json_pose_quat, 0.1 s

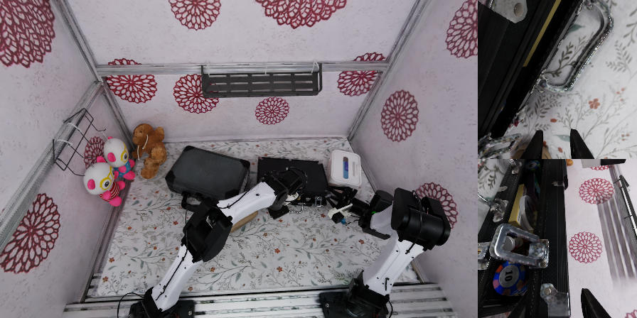R 372 -320 87, 67 73 -11, 19 -2 98, 46. L 329 -94 61, 27 -14 -95, -90 -38 -20, 28. Camera -95 71 868, 65 -3 -76, -5 -100 0
{"right": {"position": [0.372, -0.320, 0.087], "rotation": [0.195, 0.324, 0.673, 0.636], "gripper": 0.046}, "left": {"position": [0.329, -0.094, 0.061], "rotation": [0.019, -0.816, 0.556, -0.154], "gripper": 0.028}}

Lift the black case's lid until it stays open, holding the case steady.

{"right": {"position": [0.373, -0.320, 0.087], "rotation": [0.195, 0.325, 0.673, 0.636], "gripper": 0.047}, "left": {"position": [0.323, -0.119, 0.057], "rotation": [0.003, -0.730, 0.663, -0.167], "gripper": 0.026}}
